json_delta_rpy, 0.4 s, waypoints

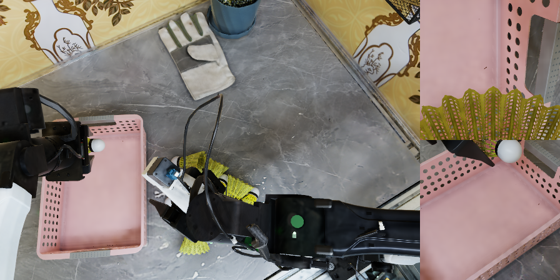R 279 16 198, 69 48 -54, 53 -85 -8, 48. L 444 113 149, 30 -30 -91, 82 -41 40, 42. Camera 159 -3 745, 28 -16 -95, -49 -87 0

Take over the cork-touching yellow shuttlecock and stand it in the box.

{"right": {"position": {"x": 10.9, "y": -1.3, "z": 13.1}, "rotation": {"roll": 5.3, "pitch": -3.6, "yaw": 0.4}}, "left": {"position": {"x": -39.0, "y": -22.2, "z": 25.7}, "rotation": {"roll": -23.4, "pitch": 0.6, "yaw": 2.0}, "grip": 0.39}}
